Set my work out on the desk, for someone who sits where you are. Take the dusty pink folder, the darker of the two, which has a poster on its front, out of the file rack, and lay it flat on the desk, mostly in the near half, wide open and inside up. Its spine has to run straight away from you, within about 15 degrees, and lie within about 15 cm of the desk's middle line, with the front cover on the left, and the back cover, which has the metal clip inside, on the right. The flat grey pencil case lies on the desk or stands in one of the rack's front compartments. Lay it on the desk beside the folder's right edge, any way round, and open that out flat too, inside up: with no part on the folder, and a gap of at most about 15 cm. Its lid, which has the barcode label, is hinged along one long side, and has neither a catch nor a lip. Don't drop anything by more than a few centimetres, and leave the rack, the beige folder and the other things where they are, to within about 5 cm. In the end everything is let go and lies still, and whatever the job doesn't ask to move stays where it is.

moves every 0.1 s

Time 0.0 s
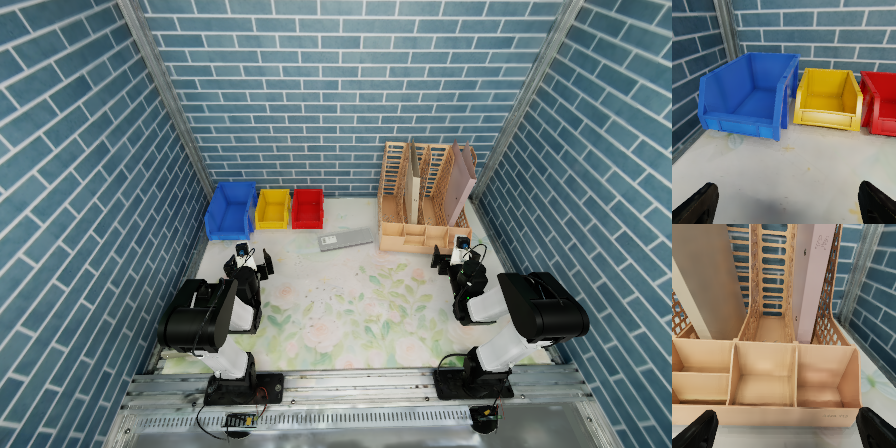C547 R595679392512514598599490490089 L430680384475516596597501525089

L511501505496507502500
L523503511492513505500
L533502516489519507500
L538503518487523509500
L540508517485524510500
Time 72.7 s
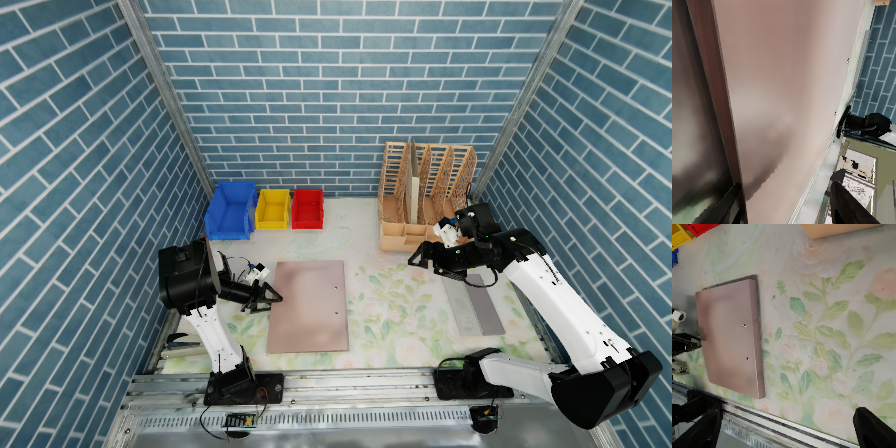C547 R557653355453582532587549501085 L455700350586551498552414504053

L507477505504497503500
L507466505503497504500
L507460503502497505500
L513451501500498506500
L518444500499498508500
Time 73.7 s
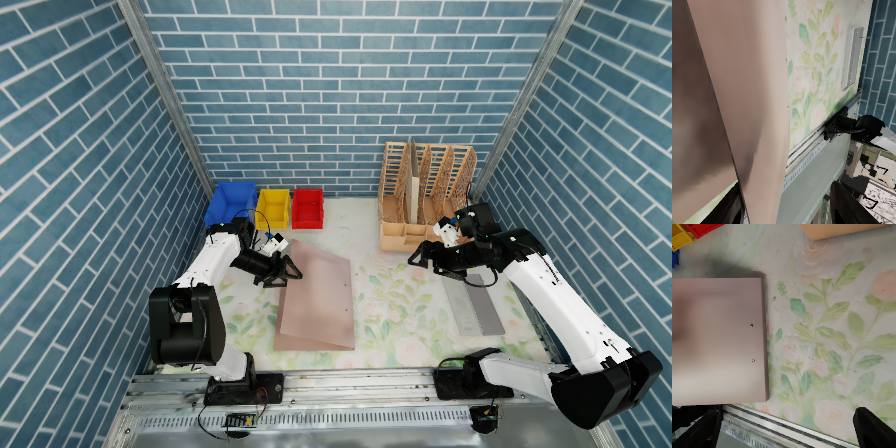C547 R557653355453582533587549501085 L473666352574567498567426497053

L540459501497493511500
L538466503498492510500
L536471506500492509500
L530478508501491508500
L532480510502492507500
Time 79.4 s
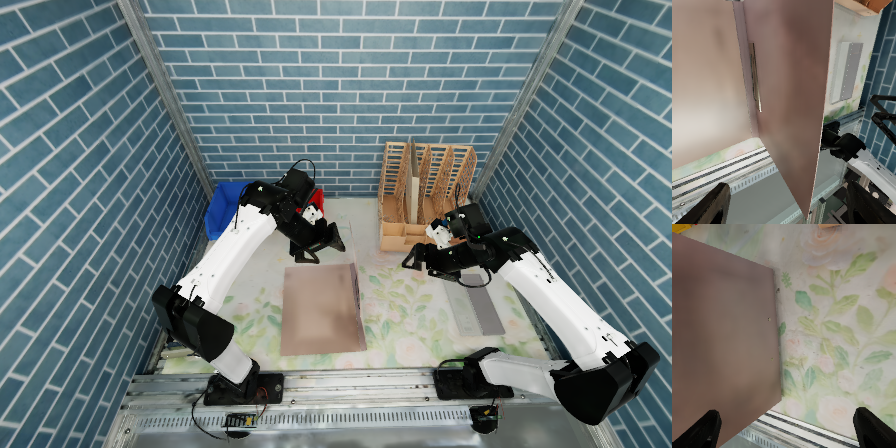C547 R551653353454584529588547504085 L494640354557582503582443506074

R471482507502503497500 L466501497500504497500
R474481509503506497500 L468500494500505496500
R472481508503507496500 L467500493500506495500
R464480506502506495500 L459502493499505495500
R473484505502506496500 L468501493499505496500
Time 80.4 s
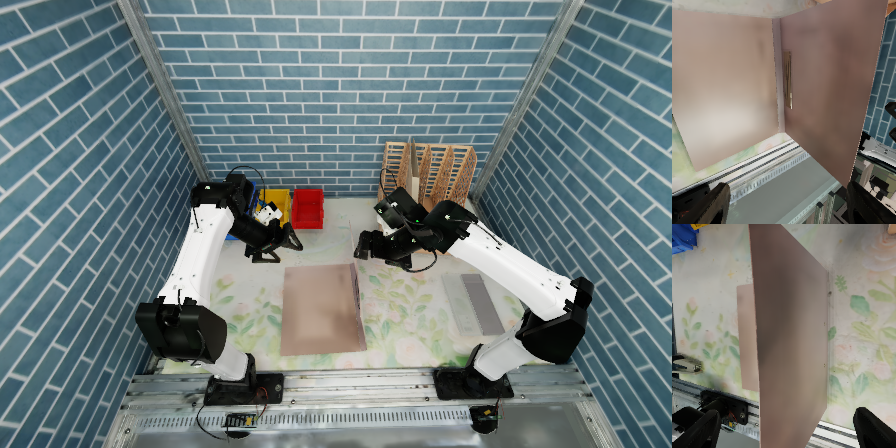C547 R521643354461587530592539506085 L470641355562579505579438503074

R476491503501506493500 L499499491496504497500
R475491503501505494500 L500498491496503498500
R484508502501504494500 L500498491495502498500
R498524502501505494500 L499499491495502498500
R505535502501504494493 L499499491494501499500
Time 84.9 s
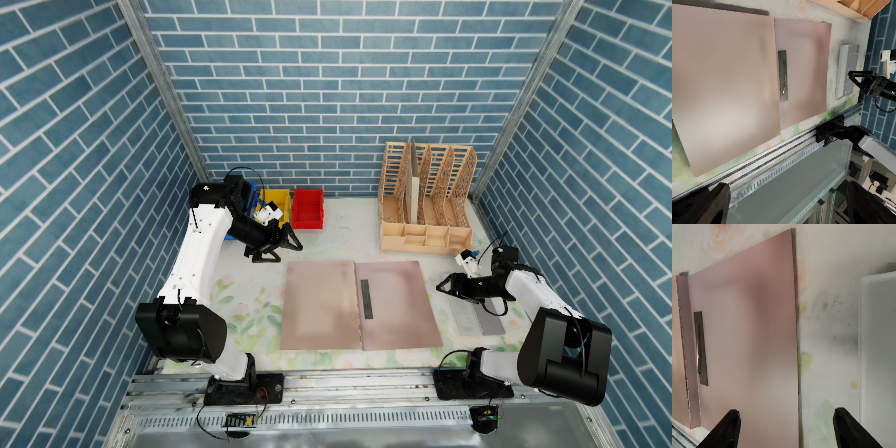C547 R584690357450580534585552503059 L470640355564577505577436499074

R501485496497500495500 L499500491494501501500
R501485497498501496500 L499500491494501501500
R501485498499501497500 L499500491494501501500
R501485498499501497500 L499500491494501501500
R501484499500500497500 L499500491494501501500
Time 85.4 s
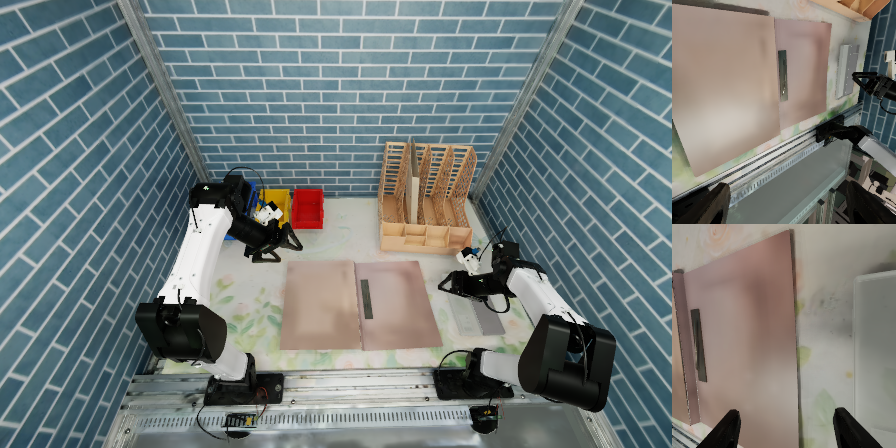C547 R585687357454582533588548502059 L470640355564577505577436499074

R500487499 L499500491494501501500
R500489499 L499500491494501501500
R499492499 L499500491494501501500
R499492500 L499500491494501501500
R499491500 L499500491494501501500
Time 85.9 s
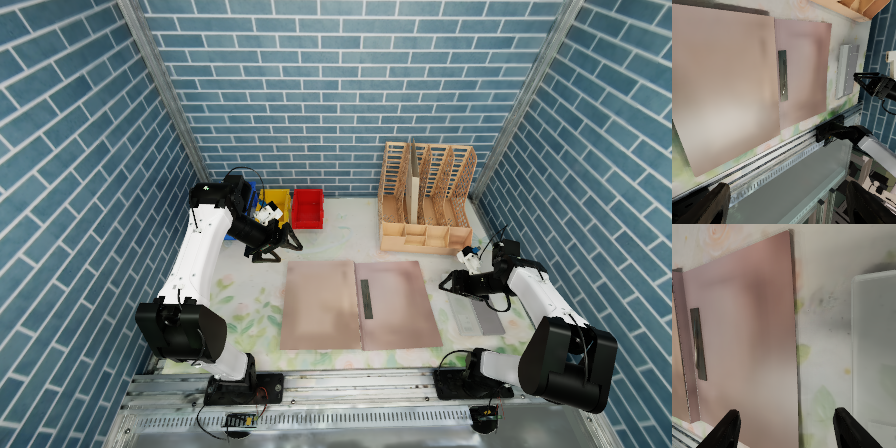C547 R585686356455583532588547501059 L470640355564577505577436499074

R499491501 L499500491494501501500
R500492501 L499500491494501501500
R500495500 L499500491494501501500
L499500491494501501500
L499500491494501501500
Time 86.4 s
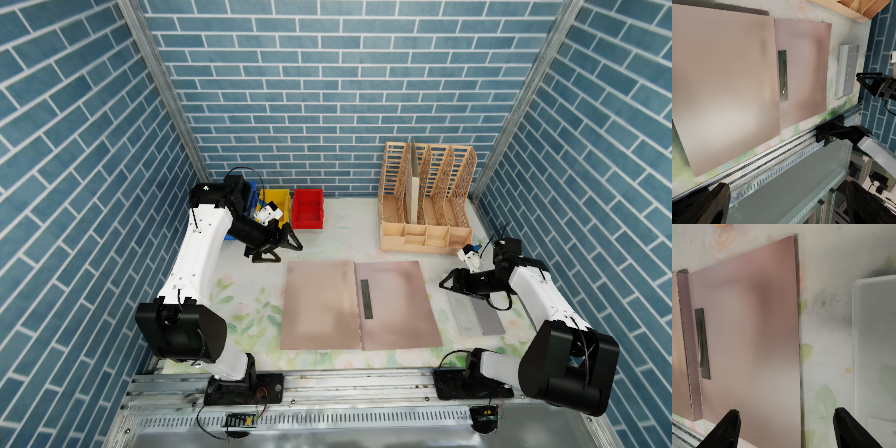C547 R585683356455583533588547502059 L470640355564577505577436499074

L499500491494501501500
L499500491494501501500
L499500491494501501500
L499500491494501501500
L499500491494501501500
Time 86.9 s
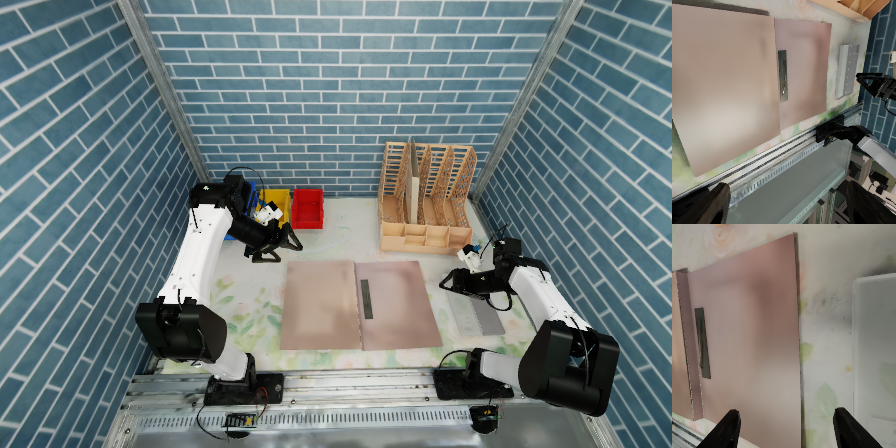C547 R585683356455583533588547502059 L470640355564577505577436499074

L499500491494501501500
L499500491494501501500
L499500491494501501500
L499500491494501501500
L499500491494501501500
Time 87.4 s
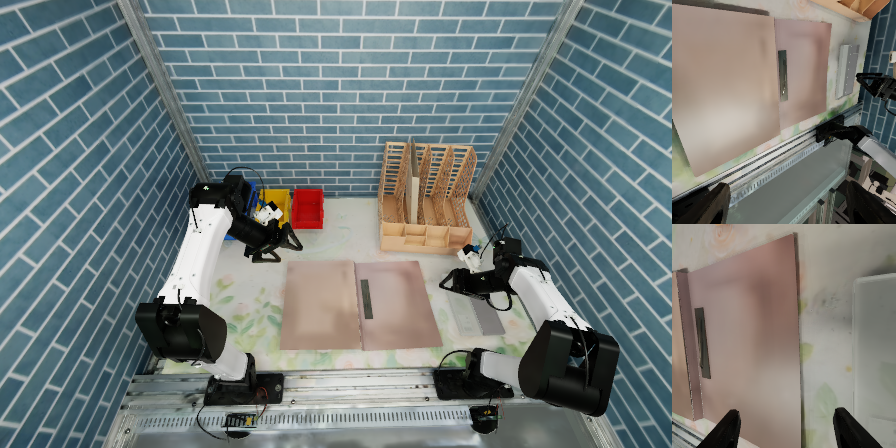C547 R585683356455583533588547502059 L470640355564577505577436499074

L499500491494501501500
L499500491494501501500
L499500491494501501500
L499500491494501501500
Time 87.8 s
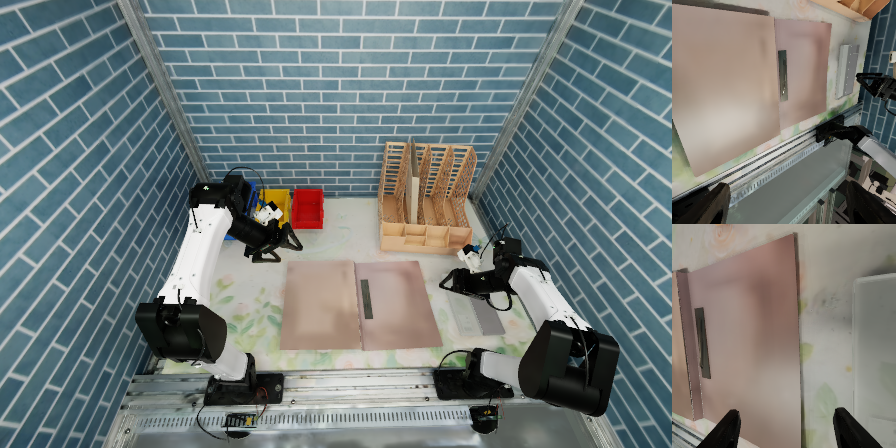C547 R585683356455583533588547502059 L470640355564577505577436499074

L499500491494501501500
L499500491494501501500
L499500491494501501500
L499500491494501501500
L499500491494501501500
L499500491494501501500
L499500491494501501500
L499500491494501501500
L499500491494501501500
L499500491494501501500
L499500491494501501500
done
